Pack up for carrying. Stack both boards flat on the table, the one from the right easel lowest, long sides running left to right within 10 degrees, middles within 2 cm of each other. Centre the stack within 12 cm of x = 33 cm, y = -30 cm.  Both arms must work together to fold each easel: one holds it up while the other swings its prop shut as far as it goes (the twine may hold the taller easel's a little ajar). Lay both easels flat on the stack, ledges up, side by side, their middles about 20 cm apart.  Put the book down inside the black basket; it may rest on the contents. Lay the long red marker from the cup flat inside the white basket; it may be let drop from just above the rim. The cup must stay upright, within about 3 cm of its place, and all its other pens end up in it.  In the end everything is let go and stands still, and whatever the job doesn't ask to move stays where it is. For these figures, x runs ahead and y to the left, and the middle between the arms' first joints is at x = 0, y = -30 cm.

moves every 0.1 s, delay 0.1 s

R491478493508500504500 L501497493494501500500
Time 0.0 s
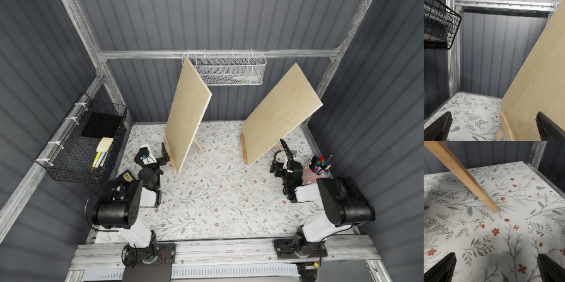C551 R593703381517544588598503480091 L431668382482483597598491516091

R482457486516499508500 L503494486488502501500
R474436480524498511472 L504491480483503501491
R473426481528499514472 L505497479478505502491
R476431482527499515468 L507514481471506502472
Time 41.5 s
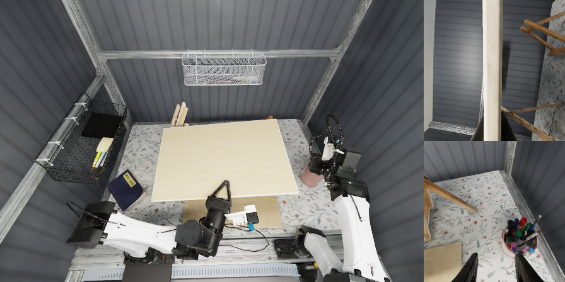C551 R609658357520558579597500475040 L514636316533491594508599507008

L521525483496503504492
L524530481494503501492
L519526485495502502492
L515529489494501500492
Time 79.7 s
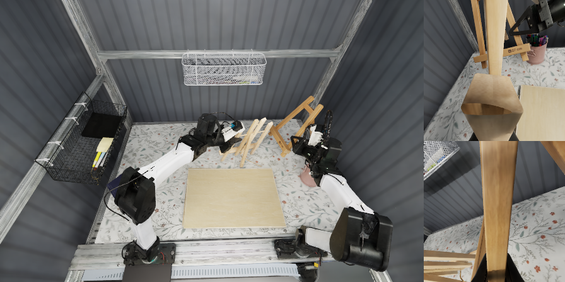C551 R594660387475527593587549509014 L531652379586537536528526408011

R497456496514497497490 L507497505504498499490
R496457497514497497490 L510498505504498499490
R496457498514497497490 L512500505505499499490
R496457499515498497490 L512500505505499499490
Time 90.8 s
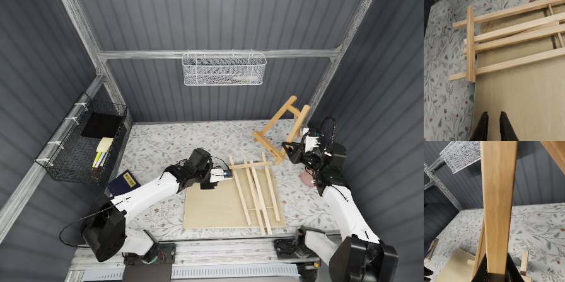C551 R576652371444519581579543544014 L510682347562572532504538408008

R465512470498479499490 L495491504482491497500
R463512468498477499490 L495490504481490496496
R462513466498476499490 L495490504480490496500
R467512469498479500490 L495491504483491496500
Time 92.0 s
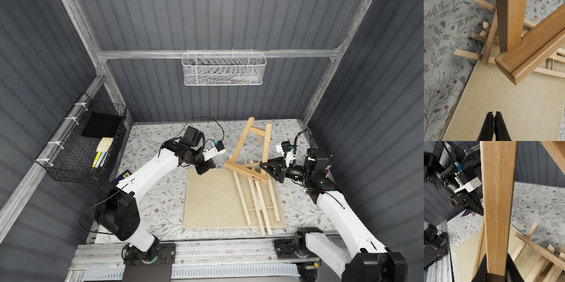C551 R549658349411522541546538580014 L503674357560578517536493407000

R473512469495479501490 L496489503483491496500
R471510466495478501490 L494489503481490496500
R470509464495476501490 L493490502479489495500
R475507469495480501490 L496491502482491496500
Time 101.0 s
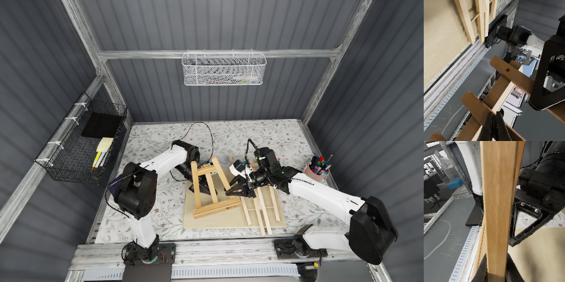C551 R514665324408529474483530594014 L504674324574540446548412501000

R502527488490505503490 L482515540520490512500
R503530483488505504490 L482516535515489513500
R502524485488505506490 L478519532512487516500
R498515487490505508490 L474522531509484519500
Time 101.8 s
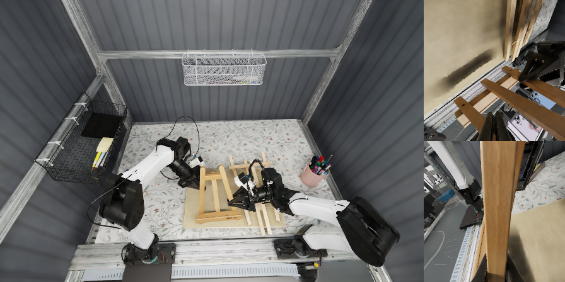C551 R517684320404523487499546589014 L492680332565569467573431500000

R498508491497501504490 L466523535510477522500
R498509490498501503490 L465522536510477522500
R498506491499499503490 L465522536511476522500
R498502491499498502490 L464521537511476522500
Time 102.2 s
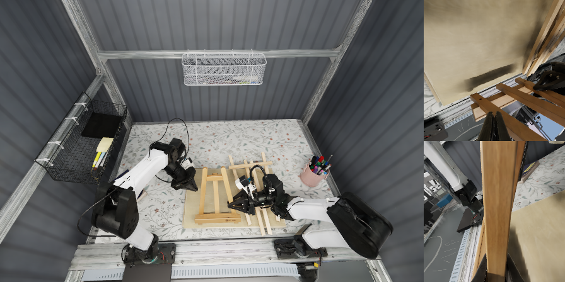C551 R517688319403521491503549587014 L483685334554581478584447512000

R498498492500497503490 L463520537512475522500
R498497491500496502490 L463519538512475522500
R498499490500495502490 L462518538513475522500
R498500489499495501490 L461517539513474521500
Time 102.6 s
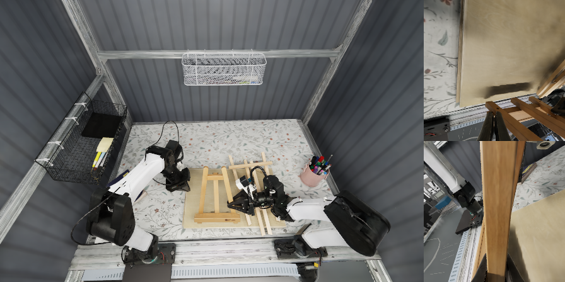C551 R517688320402520493504549587014 L474690336539592489590465526000

R499500490499496501490 L460516539513474521500
R500501492499496501490 L460515539514474521500
R500500494499497501490 L460515538515474521500
R500500496 L459514537515474521500
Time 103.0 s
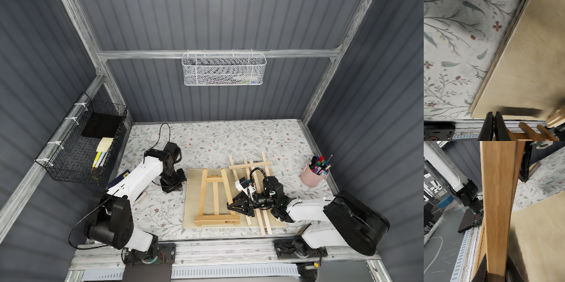C551 R517688318402520490501549587014 L465695339522598498589481542000

R500499498 L458513538516473521500
L458511539517473521500
L458511538517473522500
L457510537517473522500
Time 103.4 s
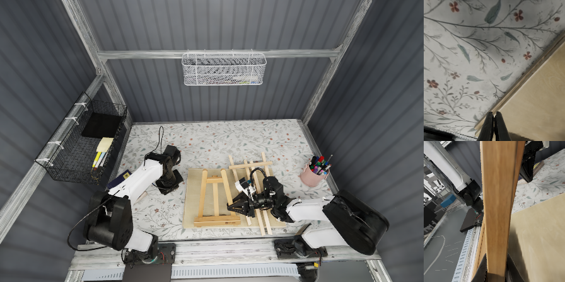C551 R517688317402519489499549587014 L456700341503600505581495558000

L456511536518473522500
L456512535517473522500
L455513534517473522500
L455512534518473522500
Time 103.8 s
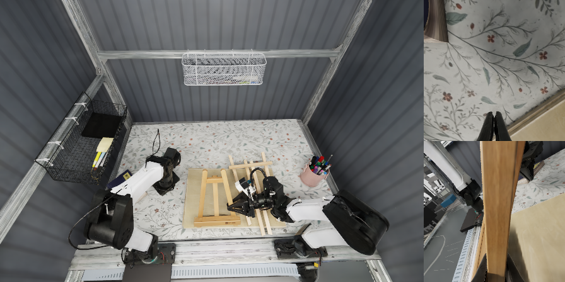C551 R517688317402519489499549587014 L446704344483598511568504573000

L454512533519473522500
L455510532519474523500
L464506529517480518500
L466504528517481517500
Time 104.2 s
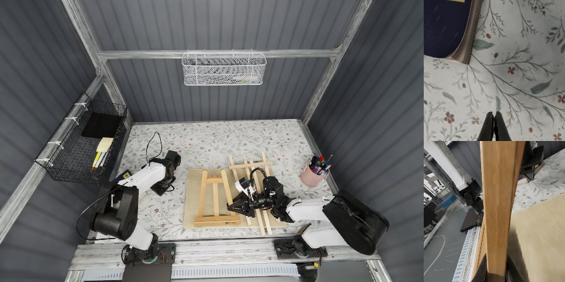C551 R517688317402519489499549587014 L437708347464592512552509585000

L467503526517482516500
L467504525516483516500
L472503522514486513500
L475502521513487512500
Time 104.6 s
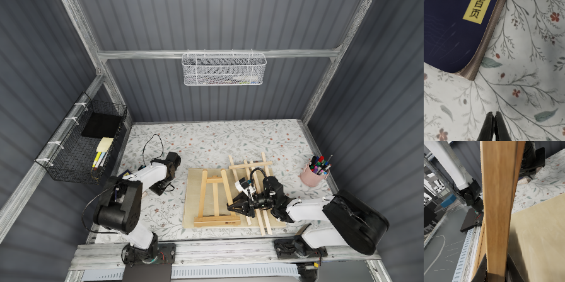C551 R517688317402519489499549587014 L431710349453587513540508591000

L476501521513488512500
L476502520512489512500
L476502519512489512500
L476502518512489511500
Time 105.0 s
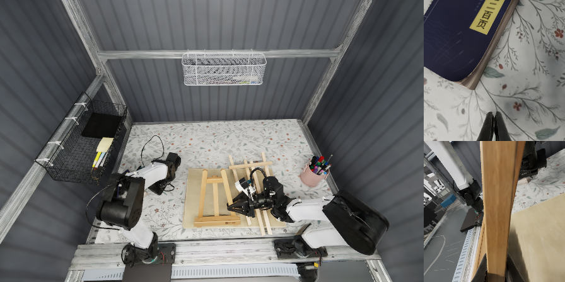C551 R517688317402519489499549587014 L428711350447583513534507594000

L476502518512489511500
L479501517511491510500
L482500516510492509500
L484499515509494508500
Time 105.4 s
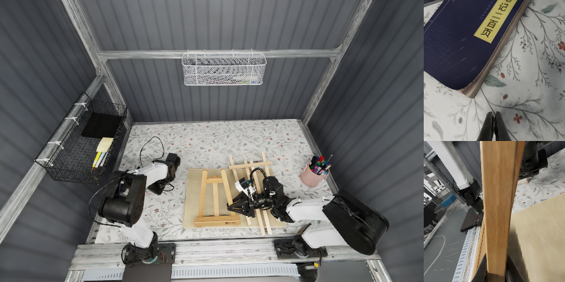C551 R517688317402519489499550587014 L426712351442581513528505596000

L485499515508495507500
L485499515508495507500
L486500514508495507500
L488499513507496506500
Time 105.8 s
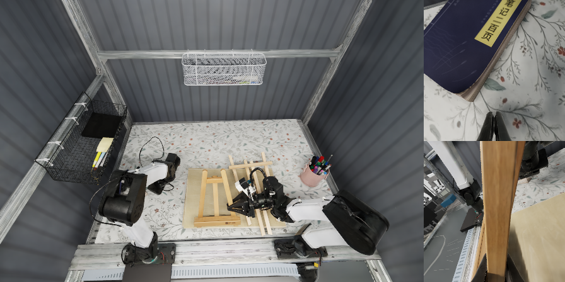C551 R517688317402519489499550587014 L424712351440579513526504596000

L492497511506498504500
L495496508505499502500
L498497505
L500499502
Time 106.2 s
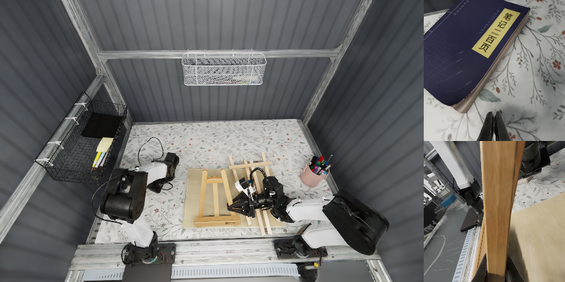C551 R517688317402519489499550587014 L422712354436576516523500597000

hold
hold
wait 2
R499507504493503498490
R498514508485506496490
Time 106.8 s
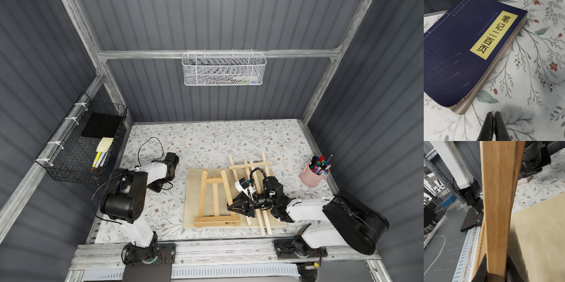C551 R517689317403519488500550586014 L422712355436575516523499597000

R498513512479508494490
R497506514478508494490
R498501515478508493490
R498502514476508492490
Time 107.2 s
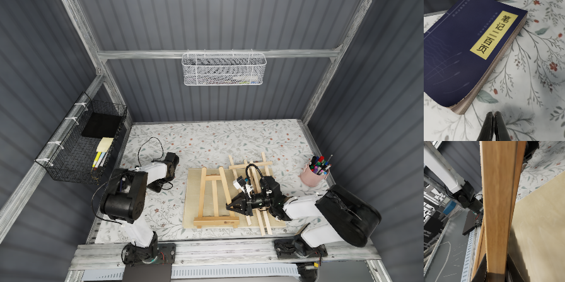C551 R516692320403523490508566575014 L422712355436575516523499597000

R499504512474508490490
R500505510473507489490
R500505509473506489490
R501506509473505489490
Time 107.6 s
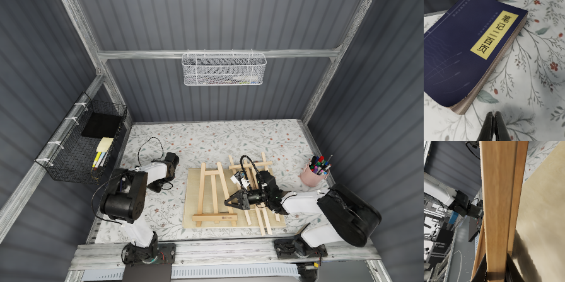C551 R514693324405530491520580556014 L422712355436575516523499597000

R501507507473504489490
R501510505472504488490
R501511502471502488490
R501511500471501488490
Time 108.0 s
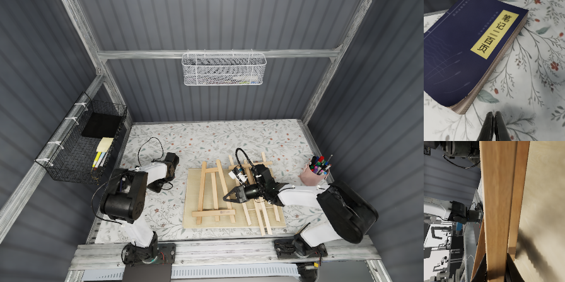C551 R514694328408538488532588534014 L422712354436575516523499597000

R501512499471500488490
R502513497470500487490
R504511493477499490490
R506509489484498494490
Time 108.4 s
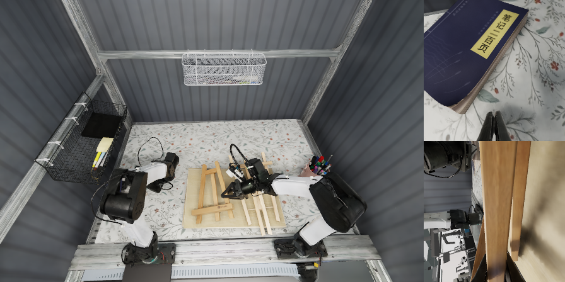C551 R512696332412544481543590512014 L422712354437576516523499597000

R506505486490498496514
R504502487492498498509
R503508489496497491519
R503513490499497485510
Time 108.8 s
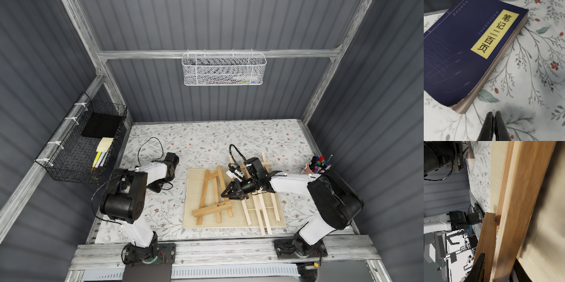C551 R513697332414546478546589505026 L422712354437576516523499597000

R504520490503496479506
R507528490504496476500
R510535490505497473500
R513538490506498472500
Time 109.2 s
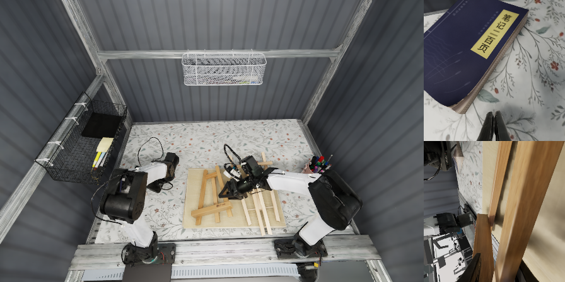C551 R511699331422559480558581511033 L422712354437576516523499597000

R513531490504498478500
R517525492503498482500
R518521495502498484500
R518519494502498486500
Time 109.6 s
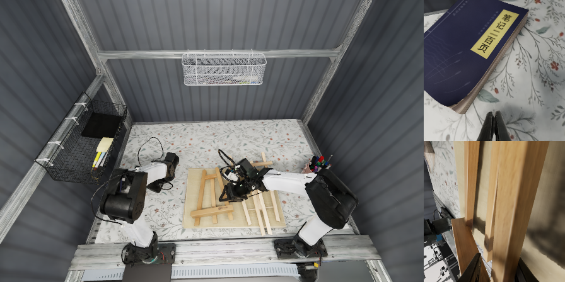C551 R513705331433573483571569516033 L422712354437576516523499597000

R517515493501498489500
R517512492499498492500
R518510491498498493500
R519509491498498494500
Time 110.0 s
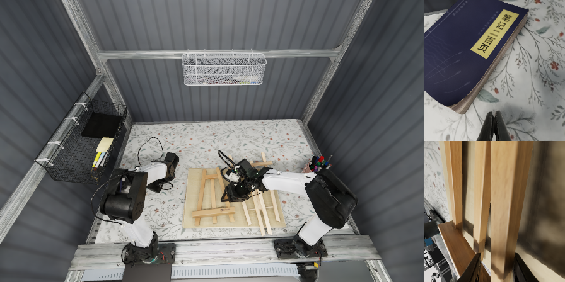C551 R515708331438577486575564518033 L422712354437576516523499597000

R519508490497498495500
R517507490497498495500
R515507488497498496500
R513506487497498496500
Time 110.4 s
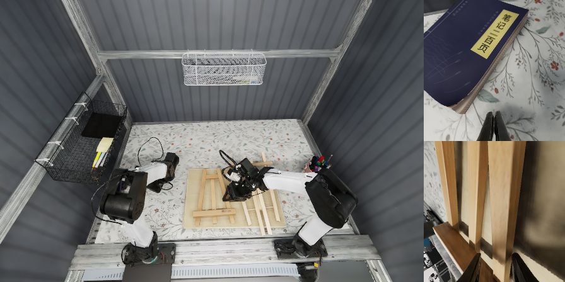C551 R517708332439578486576563519033 L422712354437576516523499597000

R512506487497498496500
R512506486496498496500
R512507487496498496500
R511506488496498496500
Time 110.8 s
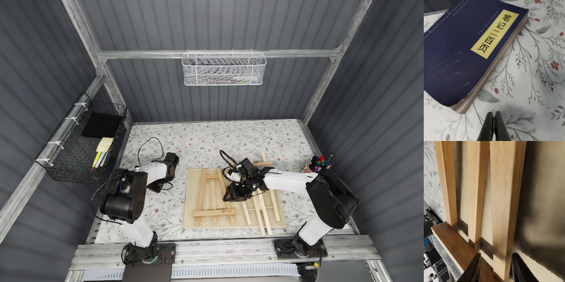C551 R518708332439578486576562519033 L422712354437576516523499597000

R507505491497499497500
R504502495
R502501498
hold
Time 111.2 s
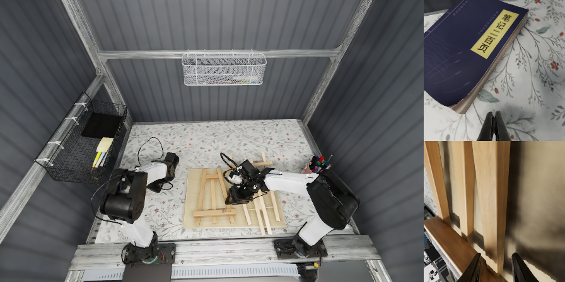C551 R520710329442580483577561519033 L422712354437576516523499597000

hold
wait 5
R505486502 L493505499501501501500
R510472503 L486511497502502501500
R511469504 L485511498503502501500
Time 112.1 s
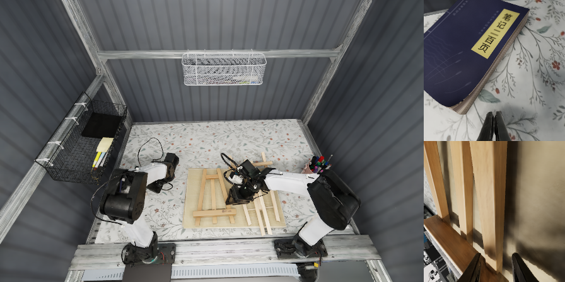C551 R521709329442580482578560518033 L421713353436576516524500597000

R514465507501502499500 L481506497504503502500
R519467506500504496500 L478500496505505504500
R517477502498503495500 L482497498505504504500
R522483506499508491500 L479495497505505506500
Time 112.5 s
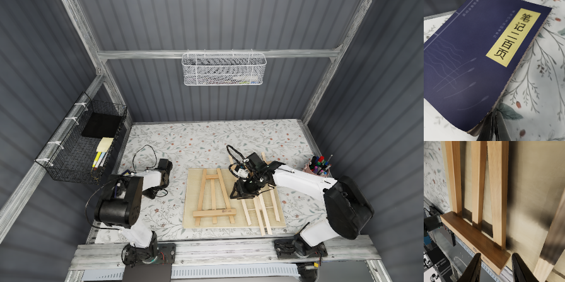C551 R526698332442580486578560516033 L415716348436575517526500597000

R529491509499513487500 L475495496505506508500
R536492514500518484500 L468495489505507511500
R539490518501521483500 L465494488505507512500
R539489519502522482500 L467492496506507512500
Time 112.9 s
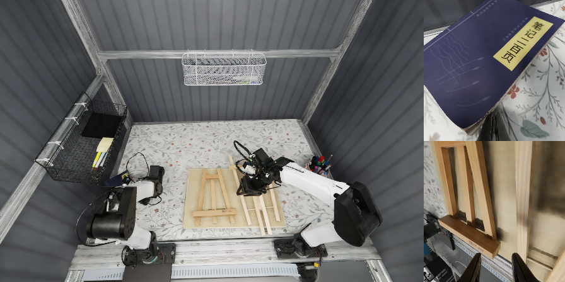C551 R534694334449585493585552507033 L408716342434572522531499595000

R540490519501523481500 L468491502506507511500
R541490518501524481500 L470490510507507510500
R542490519501524481500 L471489514507507509500
R543490518502525482500 L473489518508507509500
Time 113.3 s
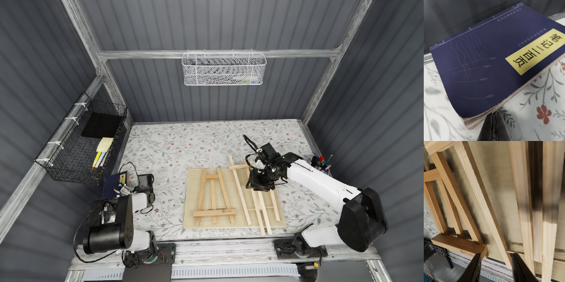C551 R544691340462592504592538489033 L398717337429566526535502594000

R543489518503525482500 L474489520508507508500
R544489517503525482500 L474492517507506507500
R544487518503525482500 L474495514506505507500
R545487519504525482496 L482499508504503504500
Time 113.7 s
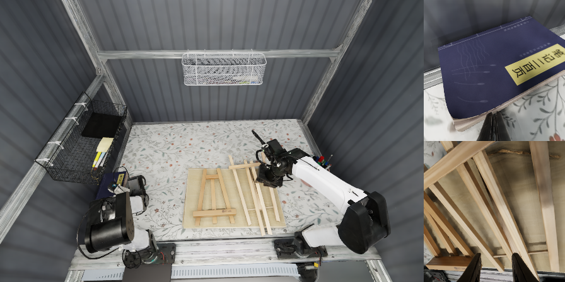C551 R556689345478597512592525469033 L390716338426561530539502592000

R545487518504525481500 L490501504502500502500
R545488517503525481495 L497494498502496502500
R546489517503525481500 L504490494501495503500
R547490518503525481500 L511483498503496503500
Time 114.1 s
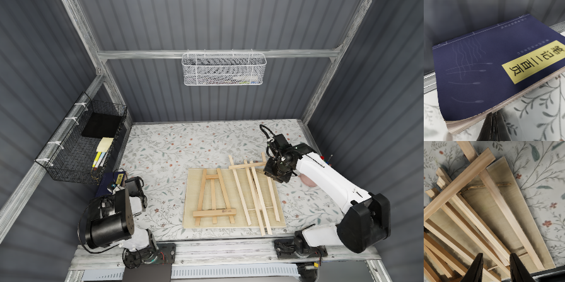C551 R567685350496598520586514450028 L390717338428561532542502591000

R547491517503525480500 L516478505505498503500
R547490517503525480500 L511484504505498502500
R547489517504525480500 L503490503503497501500
R548488516504526480500 L497494503503496501500
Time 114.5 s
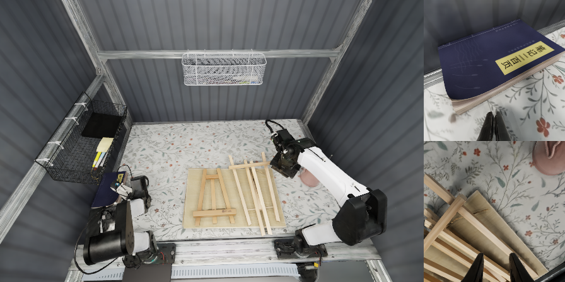C551 R579682356515596521574503432028 L395713338427560533543502590000

R548488516504525480500 L496493505504497501500
R548488516505525479500 L496492508505497502500
R548488515505525479500 L496491508505497502500
R548487514505525479500 L496492508505498502500
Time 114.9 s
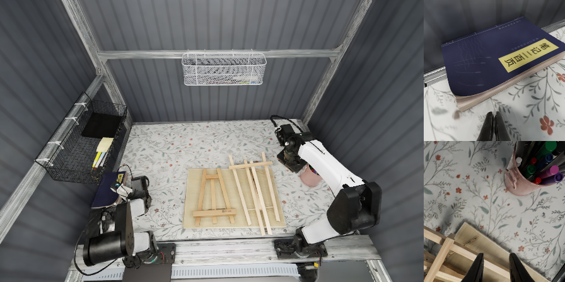C551 R591680361534592519556497417028 L395713337426560532542503591000

R549487515505525479500 L497495505504499501500
R549487514505524478500 L499499503
R549488514505524478500 L500500502
R548489513506524478500
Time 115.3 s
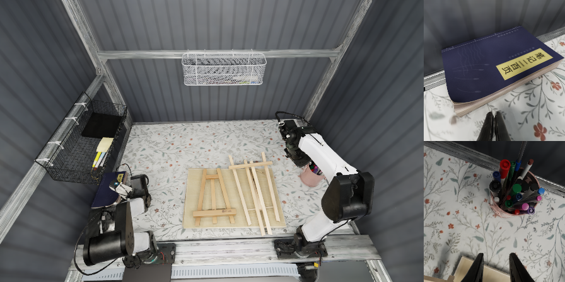C551 R604678366551585514535494407028 L394711339425558533540500591000

R548489513506523478500
R536490508504517482500
R533491508504515482500
R530492507503513483500 L501502499
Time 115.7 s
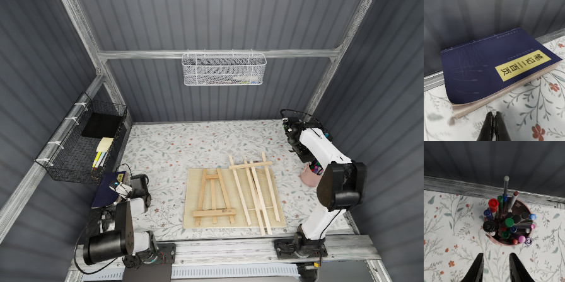C551 R615677370564576506515495401028 L394711340425557534540499591000

R530493508503513484500 L501502499
R525494506502511486500 L501502499
R522494504502510487500 L500502499
R519493503501508488500 L500502499
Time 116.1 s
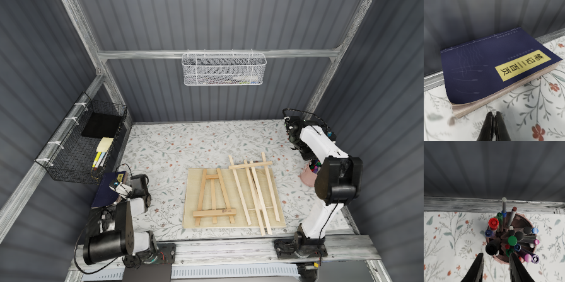C551 R622677373571570502504498400028 L394711340425557534540499591000

R518494503500507488500 L501501499
R518495503500507489500
R517495503500506489500
R516495503500506489500
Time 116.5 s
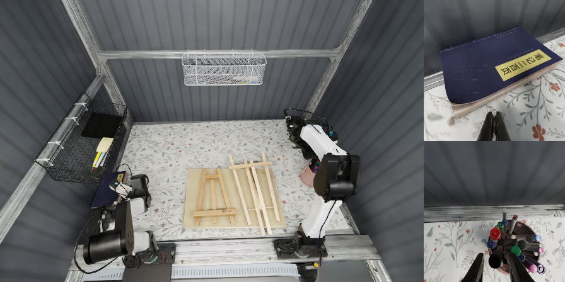C551 R625677374575567499498500400028 L394711339425557533540499591000

R516495503500506489500
R513495502499504491500
R510495501499503492500
R508495500498502493500
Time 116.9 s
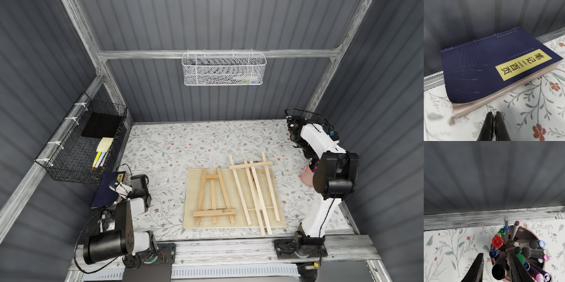C551 R627677374577564497494502400028 L394711339425557533540499591000

R507495501498502493500
R507495501498502493500
R507495500498502493500
R506497499498501494500
R504497499498501496500
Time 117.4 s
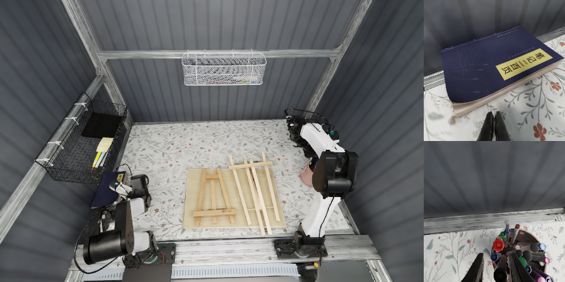C551 R629676375579562495493501400028 L394711339425557533540500591000

R502498499
hold
hold
hold
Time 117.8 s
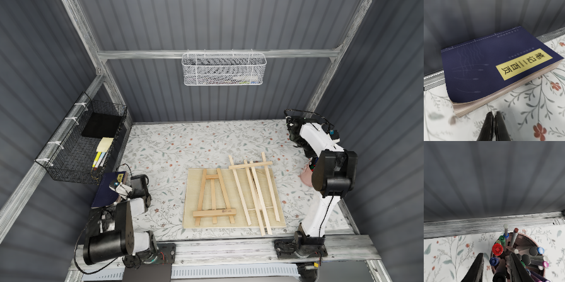C551 R629675375581559494492500400028 L394711339425557533540500591000

hold
L502487494499512503500
L504473488497525507500
L495463490499530512500
L488464500499532516500
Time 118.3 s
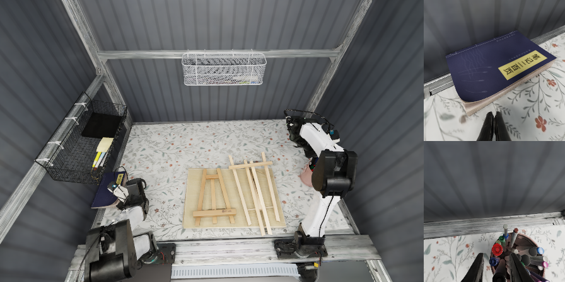C551 R629675375581559494492500400028 L393705335427553542549498587000

L482481507493531518500
L479490513490532520500
L478495516490532519500
L476493518491532519500
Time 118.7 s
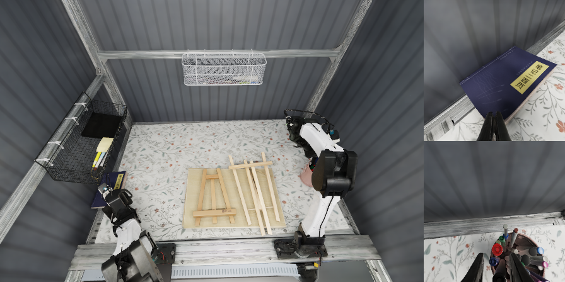C551 R629675375581559494492500400028 L385701331430548553564511576000

L477496517490531515500
L475495516489530513500
L473494517487528509500
L473496515486526506500
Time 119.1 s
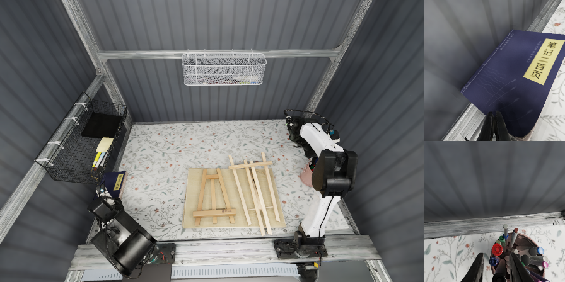C551 R629675375581559494492500400028 L376708330440555558578525557000

L473500512484524504500
L474505509484521502500
L478510508489516502500
L483512508495511503500
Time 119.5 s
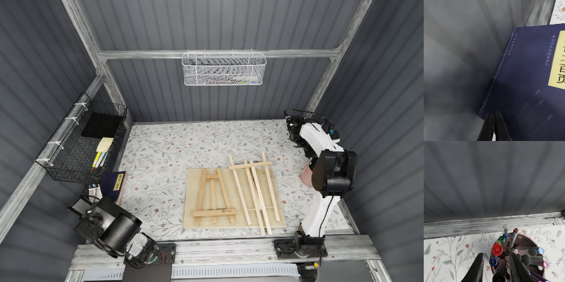C551 R629675375581559494492500400028 L366707332448562559586536538000

L490516507499507502500
L490514508502505503500
L487510509504504504500
L487510508504503505500
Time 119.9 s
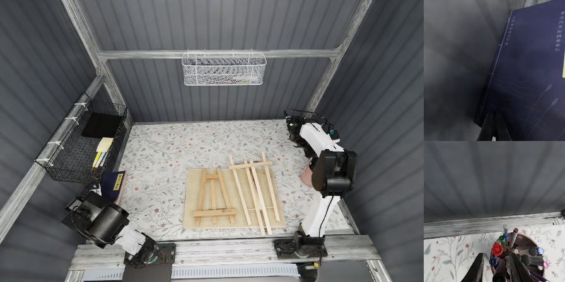C551 R629675375581559494492500400028 L363714332452566558588536531000

L490514506503503503500
L492515505502503502500
L497513503502503500500
L504513501500503497500
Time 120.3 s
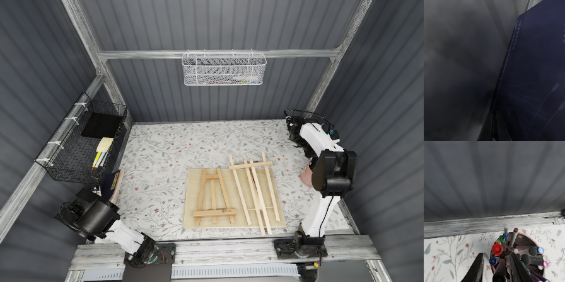C551 R629675375580559494492500400028 L360719333451564559587538532000

L513503495499504494500
L519493490498504492500
L516477487499503495500
L510462489502503500500
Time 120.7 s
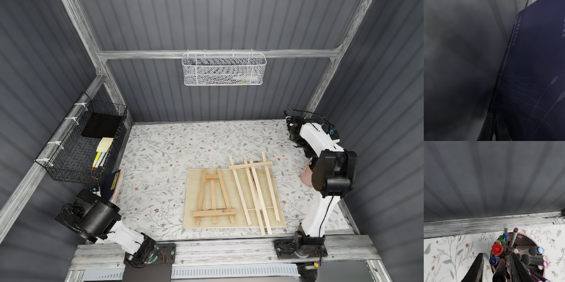C551 R629675375580559494492500400028 L362717330452566558588536531000

L505473494502503501500
L505488498502503499500
L504500502501504497500
L502500503501503498500
